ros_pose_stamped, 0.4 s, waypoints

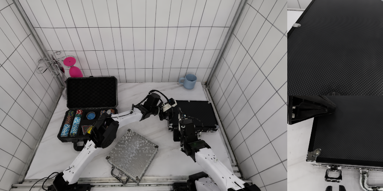R 283 -262 105, 73 1 -69, 2 -100 1, 8. L 418 -246 76, 16 -89 -44, -99 -16 -3, 0. Camera -126 -59 881, 65 -1 -76, -1 -100 -1
right_pose: {position: {x: 0.2825, y: -0.2620, z: 0.1047}, orientation: {x: -0.919, y: -0.010, z: -0.395, w: 0.000}}
right_gripper: {position: 0.0083}
left_pose: {position: {x: 0.4180, y: -0.2458, z: 0.0759}, orientation: {x: 0.640, y: -0.556, z: 0.412, w: 0.334}}
left_gripper: {position: 0.0000}

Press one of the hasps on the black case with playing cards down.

right_pose: {position: {x: 0.3064, y: -0.2578, z: 0.0968}, orientation: {x: -0.918, y: -0.008, z: -0.396, w: 0.001}}
left_pose: {position: {x: 0.4140, y: -0.2399, z: 0.0469}, orientation: {x: 0.657, y: -0.559, z: 0.384, w: 0.329}}
